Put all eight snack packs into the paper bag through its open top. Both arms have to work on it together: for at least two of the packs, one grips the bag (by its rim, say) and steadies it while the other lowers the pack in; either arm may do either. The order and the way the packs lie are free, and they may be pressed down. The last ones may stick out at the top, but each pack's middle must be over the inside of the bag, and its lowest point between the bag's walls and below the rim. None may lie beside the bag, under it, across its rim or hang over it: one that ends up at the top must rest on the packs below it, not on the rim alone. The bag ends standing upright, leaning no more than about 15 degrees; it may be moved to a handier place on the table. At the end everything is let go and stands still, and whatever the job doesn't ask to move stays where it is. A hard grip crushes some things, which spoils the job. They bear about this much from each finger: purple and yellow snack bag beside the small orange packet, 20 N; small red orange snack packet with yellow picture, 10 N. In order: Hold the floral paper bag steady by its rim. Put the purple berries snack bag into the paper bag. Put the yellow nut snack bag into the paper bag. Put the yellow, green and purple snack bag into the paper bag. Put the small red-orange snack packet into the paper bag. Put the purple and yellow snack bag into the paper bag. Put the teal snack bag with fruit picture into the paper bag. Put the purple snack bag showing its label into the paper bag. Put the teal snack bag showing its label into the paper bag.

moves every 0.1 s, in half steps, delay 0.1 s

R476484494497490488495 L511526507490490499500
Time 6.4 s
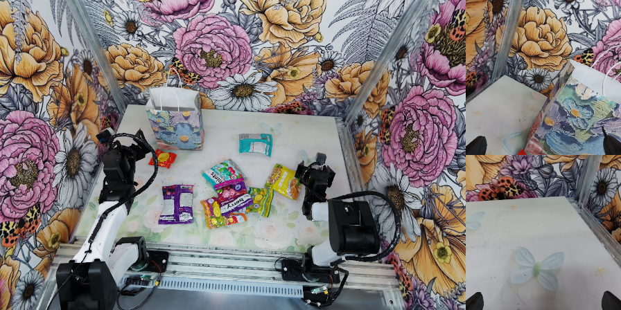C556 R594719388529529591596495471094 L419678388483512598590462520093

R451466487497482478495 L521552513478482495500
R453464487497482478495 L519552513478482495500
R447458483496480472492 L509556511476472496500
R447466479492480466492 L503546512476464496500
R455476483492484470500 L505528512484470495500
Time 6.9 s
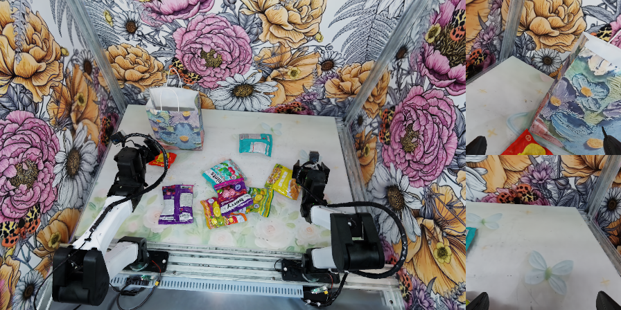C556 R586712386521526594597485482083 L424690390478527594589465531093

R453470481492482468492 L505534512482468495500
R451468481492482464495 L503540510480464495500
R457468485494484470500 L505532512482470495500
R451456487496482470492 L509540509480468495500
R449450487496482466495 L507546508478464495500
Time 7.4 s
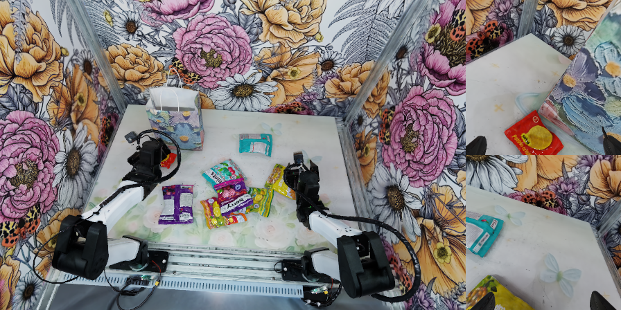C556 R575708382511527596594466498074 L429701393465542584582471549093

R457454491496484472495 L509534507482470497500
R451452485498482468492 L511548507478468497500
R449460479496480464495 L508554505474464496500
R459468483496484470500 L508540505480470497500
R457466479500484468494 L510550501476468498500
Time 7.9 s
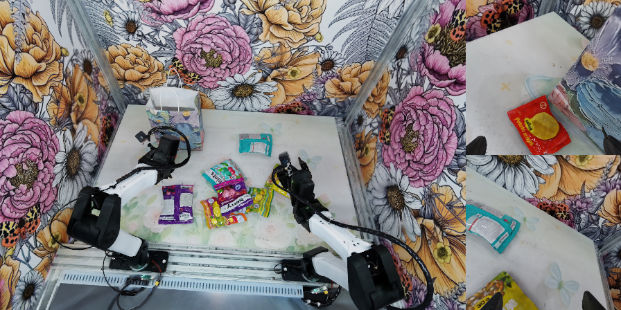C556 R563701379501529596585450514063 L433711397455556570572477565093

R454470473500484464495 L510558497472466500500
R462472476500486472500 L508542499478472501500
R460472473504484470500 L512554495472470502500
R462476466504484468500 L511558491468468502500
R466480472504488474500 L508542497476474504500
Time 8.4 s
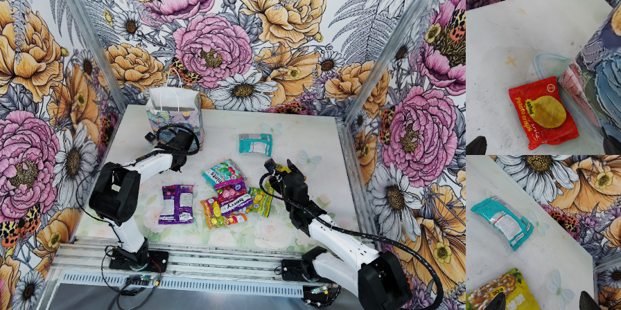C556 R554700373494531595572435526058 L438722400447567552560486579093

R464490464504486470495 L509554491470472504500
R463498456506486466495 L511562485464470502500
R472498464504490472500 L513548491472476502500
R475510458504488470500 L505532478478484501500
R479524453504490466500 L494510464484492503500
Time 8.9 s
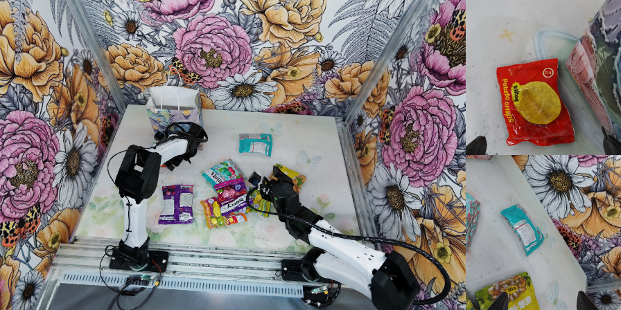C556 R543699365485531594555423534054 L442733404442574534547496588093

R479524455504490470500 L494498476490494505500
R475528452506490470500 L495496484492496505500
R477528451508490467500 L495494486492498505500
R479524455508492471500 L497496490494500504500
R477524453508490471500 L497498492494500504500
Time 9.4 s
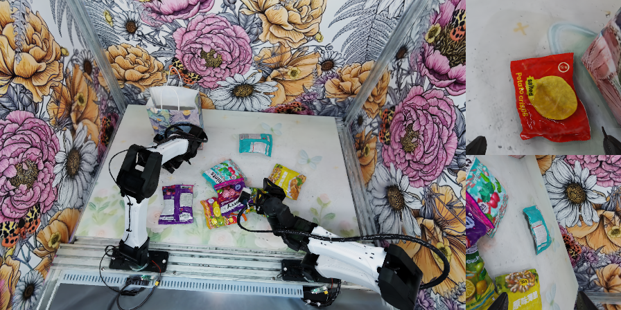C556 R536706354479533592533414538054 L441733401441575529544500590093

R477526451508492469500 L500500496
R479526455508492471500
R481528455508492469500
R485528459508494469500 L498506500
R483526459508494471500 L498504500
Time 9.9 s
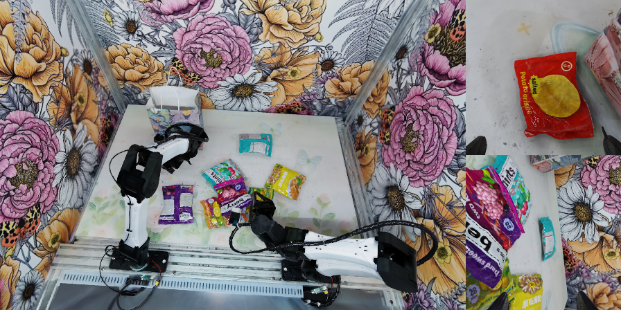C556 R528712344474534590512408538054 L442733401440575528544502590093

R494518474507498480500
R499510482507500484500
R497506484505502488500
R493508478505498488500
R493504482505500490500
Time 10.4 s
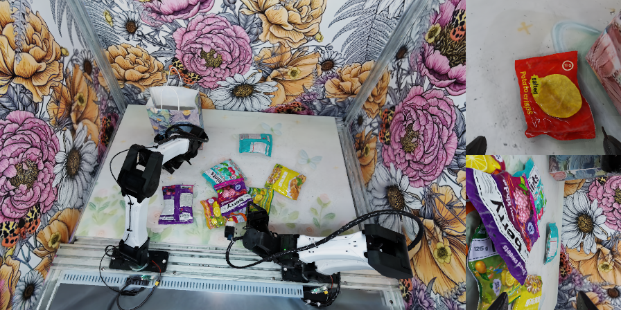C556 R525717338473536589496407537054 L441733401440575527544503590093

R493494488506502496500
R493492490504502498500
R491490493504502498500
R489490491
R489490491504502498500
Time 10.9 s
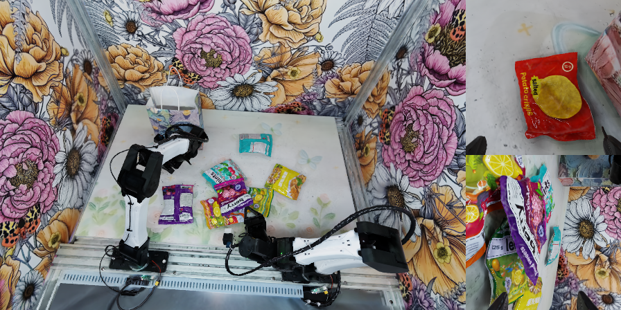C556 R523720334472538588488407536054 L441733401440575527544503590093

R494488494
R498484500504504502500
R498484502504506504500
R498484502504506504500
R498484502504504506500
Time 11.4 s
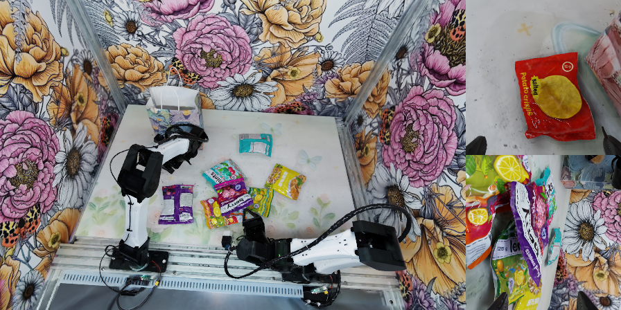C556 R522721333472538588485408536054 L441733401440575527544503590093

R498484502504504506500
R498486502504504506500
R498488502502504506500
R498492502
hold
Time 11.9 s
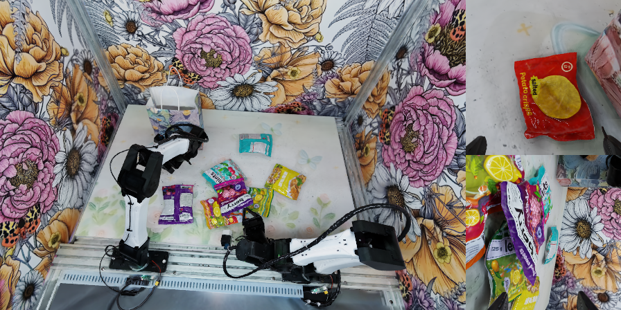C556 R522719333473536589488407534054 L441733401440575528544502590093

hold
hold
hold
L489512511
L479524523500498500500
L472534528
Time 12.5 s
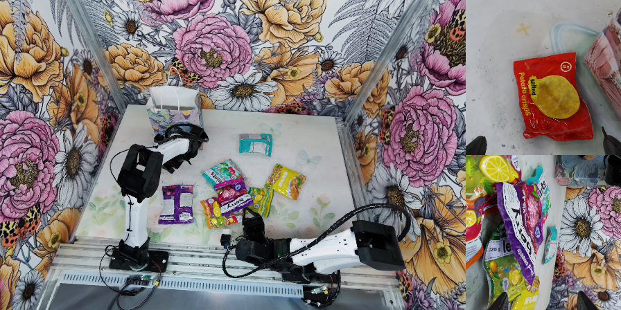C556 R522718333473536589489407534054 L441734401440575528544502590093

L466536530
L472522524
L475518520
L479518515
L479522511
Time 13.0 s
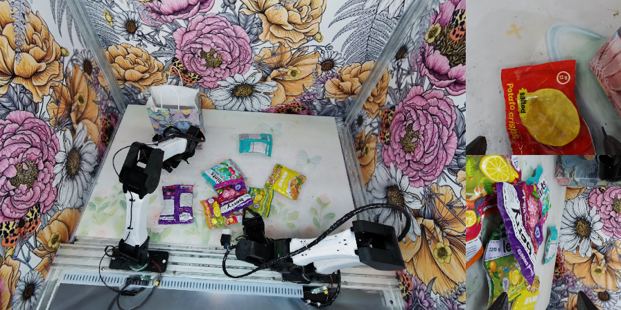C556 R522718333473536589489407534054 L438739405440575528544501590093

L480520507
L480518507
L480516507
L478518507
L478522505
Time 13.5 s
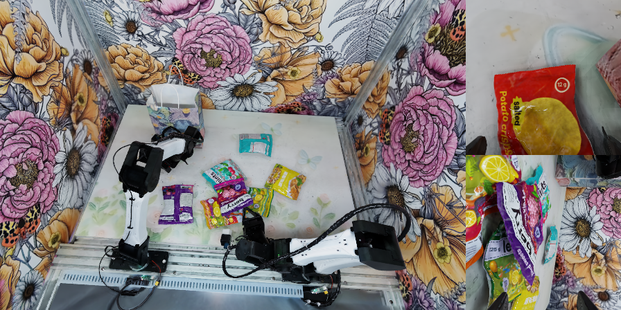C556 R522718333473536589489407534054 L436741407440575529544501590093

L480520503
L484516503
L488510503
L490508503498498498495
L490508501498498498495
